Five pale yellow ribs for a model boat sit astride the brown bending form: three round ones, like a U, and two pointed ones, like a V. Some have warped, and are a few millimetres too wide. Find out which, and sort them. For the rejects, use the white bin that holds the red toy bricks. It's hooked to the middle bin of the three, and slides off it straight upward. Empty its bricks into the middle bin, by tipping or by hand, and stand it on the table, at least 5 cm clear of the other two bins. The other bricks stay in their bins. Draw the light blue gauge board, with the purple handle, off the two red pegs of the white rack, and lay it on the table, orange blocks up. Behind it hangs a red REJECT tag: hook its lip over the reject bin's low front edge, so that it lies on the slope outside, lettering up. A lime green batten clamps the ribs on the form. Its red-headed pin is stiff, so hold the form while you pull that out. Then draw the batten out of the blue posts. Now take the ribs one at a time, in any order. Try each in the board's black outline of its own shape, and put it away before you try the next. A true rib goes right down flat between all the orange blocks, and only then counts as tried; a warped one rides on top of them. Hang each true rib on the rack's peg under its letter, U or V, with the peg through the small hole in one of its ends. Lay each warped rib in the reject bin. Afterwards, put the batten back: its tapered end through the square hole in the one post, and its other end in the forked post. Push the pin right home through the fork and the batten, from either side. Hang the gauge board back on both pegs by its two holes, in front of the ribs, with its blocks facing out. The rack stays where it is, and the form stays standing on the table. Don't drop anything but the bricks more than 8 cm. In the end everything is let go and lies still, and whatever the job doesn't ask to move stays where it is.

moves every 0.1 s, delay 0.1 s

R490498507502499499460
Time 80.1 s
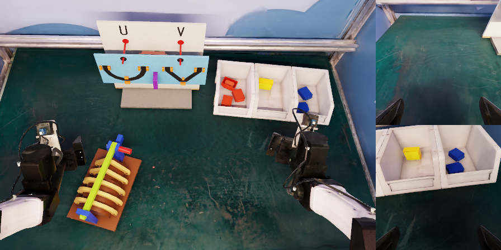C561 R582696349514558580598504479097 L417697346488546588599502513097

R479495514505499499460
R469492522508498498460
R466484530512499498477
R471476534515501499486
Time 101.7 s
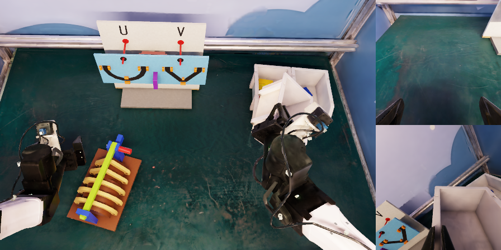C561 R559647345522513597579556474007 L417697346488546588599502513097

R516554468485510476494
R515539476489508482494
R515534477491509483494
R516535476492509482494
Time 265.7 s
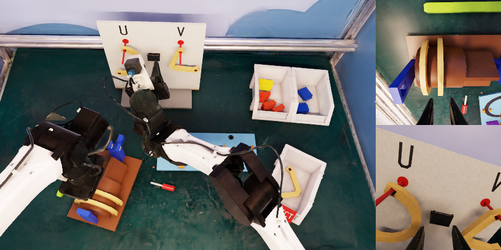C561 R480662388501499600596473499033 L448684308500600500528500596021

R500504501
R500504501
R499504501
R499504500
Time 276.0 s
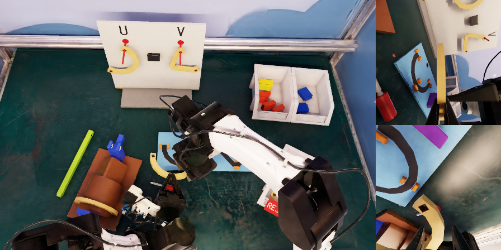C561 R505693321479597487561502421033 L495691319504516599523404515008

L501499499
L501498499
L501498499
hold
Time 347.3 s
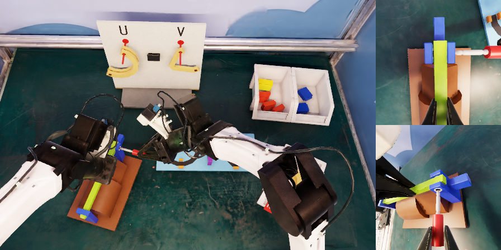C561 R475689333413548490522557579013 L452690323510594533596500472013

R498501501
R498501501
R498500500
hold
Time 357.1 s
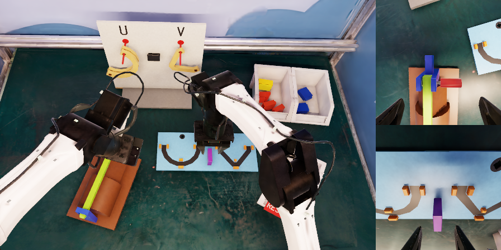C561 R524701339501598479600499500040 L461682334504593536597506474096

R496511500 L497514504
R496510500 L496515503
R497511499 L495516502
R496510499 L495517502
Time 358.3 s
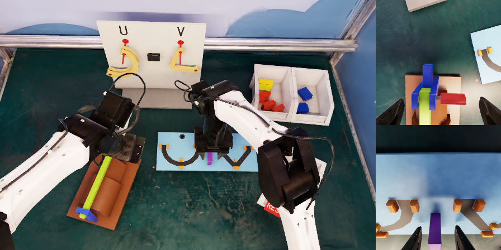C561 R524707338501598479600499500040 L461687338504593537597506476096

R497500499 L496507498
R497498500 L499503499
R497498500
R497497499
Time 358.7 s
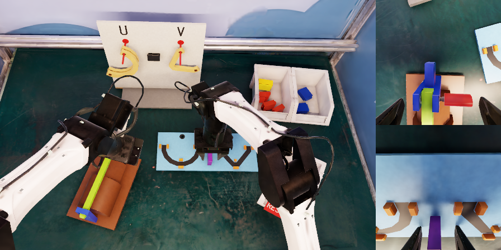C561 R524708338501598479600499499040 L460689337503593536597506476096

R498497499
R498497499
R499497500
R499497500
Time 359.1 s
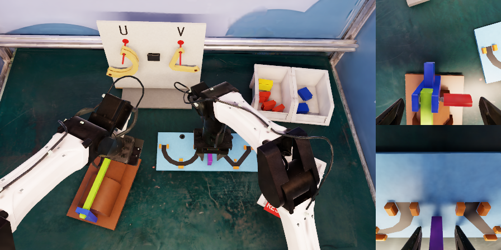C561 R524709338500598479600499500040 L460689337504593536597506475096

R499497500
R499497500
R500497500
R500497501
R500497501
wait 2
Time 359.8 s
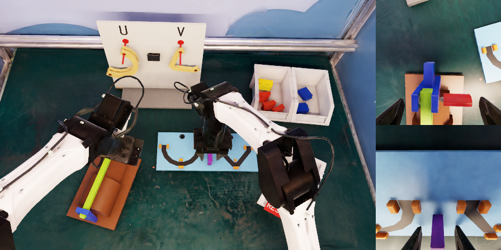C561 R523708338500598479600500500040 L460689337504593536597506475096

hold
L500500500499500501460
L500500500499500501460
L500500500500500500460
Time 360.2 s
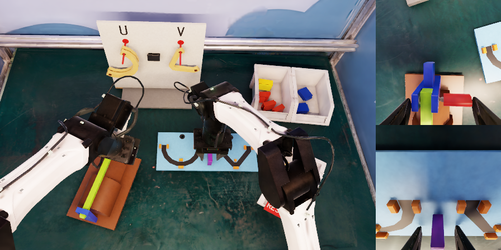C561 R523708338500598479600500500040 L460689337503593536597506475065

L500500500500500500460
L500500500500500500460
L500500500500500500460
hold
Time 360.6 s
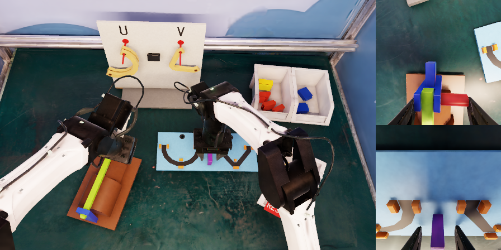C561 R523708338500598479600500500040 L460689337503593536597506475065

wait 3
R500499500500500500460 L500500500500500500521
R500499500500500500460 L500500500500500500521
R500499500500500500482 L500500500500500500518
R500500500500500499489
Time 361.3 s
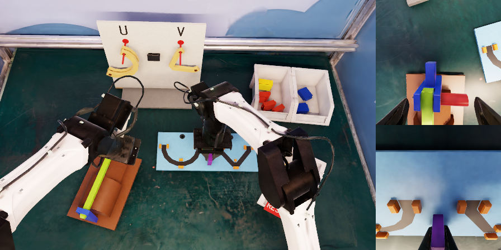C561 R523708338500598479600500500012 L460689337503593536597506475084

R500499500500500500489
R501499500500500500489
R500500501
hold
R500485500 L501490496
R501471500 L501480491
R498460501507500500490 L490474488
R495454501512500499490 L480467489
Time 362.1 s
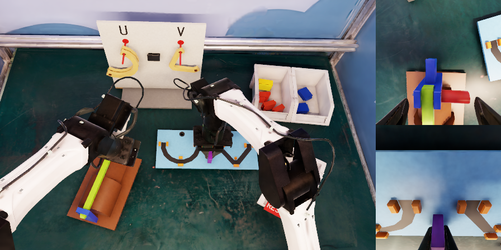C561 R522702339499598481600501500012 L459689334502594533596507475085

R496461499512500499490 L480467493503499499500
R494468500514500498490 L471474493
R494475504516501498490 L465483491
R495479506517501497490 L462487490
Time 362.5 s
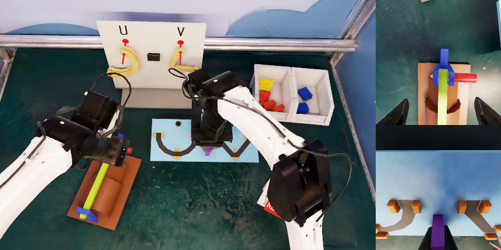C561 R520690338498600493600502501012 L452682333502594535597506477085

R492475509521501498490 L462490488
R490470513525502499490 L466491489501504500500
R488465515529502499490 L479493492500504500500
R487462518531503499490 L491494494500504500500
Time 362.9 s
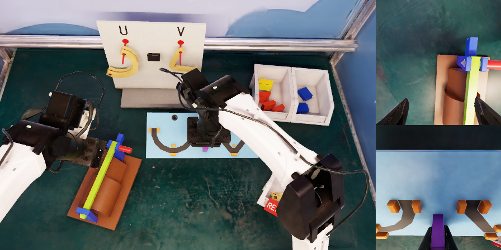C561 R517680337499599510600501502012 L439680330501594535597507479085

R486462521532503500490 L500495497501504499500
R486463523533504500490 L502495497501503499500
R484470528533504500490 L502495498
R481474532534504500490 L502494498
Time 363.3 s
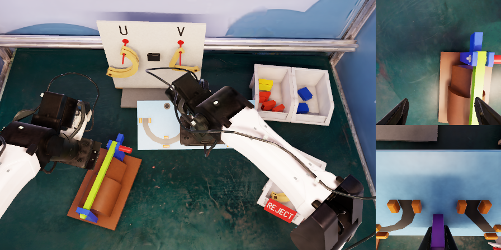C561 R513669338499594535600500503012 L438680330502594535597507476085

R476484538535504501490 L501495498
R473490543536505502490 L500496499
R469495547537505503490
R466494551539505504490
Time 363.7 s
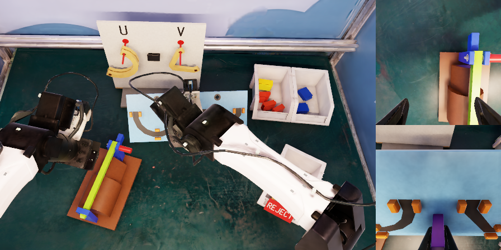C561 R506668343500581559600497504012 L438678329503593536597506475085

R463496552540505505490
R462500552540505504490
R462505551539505504490
R463503549539505504490
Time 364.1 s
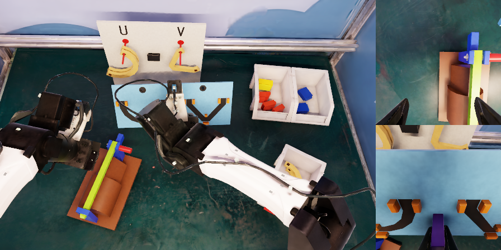C561 R497671352499563578600497504012 L438678329503593536597506475085

R465498546538505505490
R469492542537505506490
R479486532530505507490
R488483529525506507490
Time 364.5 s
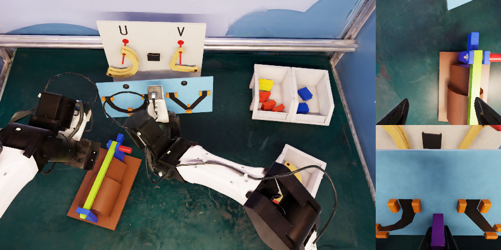C561 R486677363497541591600494505012 L438678329503593536597506475085

R495482526520506507490
R497485526517506507490
R497487522514505507490
R500485523512505508490
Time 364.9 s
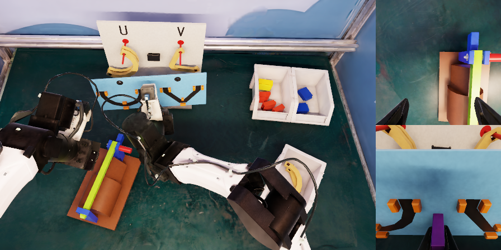C561 R483677367497531595600494505012 L438678329503593536597506475085

R503484522511505508490
R503485522510505508490
R502487521510505507490
R501490520509504507490
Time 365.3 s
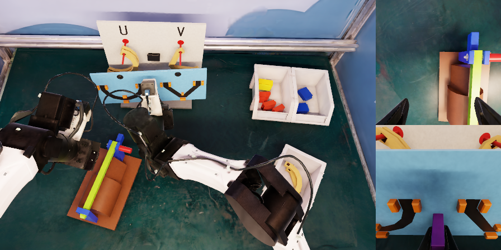C561 R483676371498527596600495503012 L438678329503593536597506475085

R500492519508504506490
R501492516508503507490
R500491514508503507490
R500492511507503506490
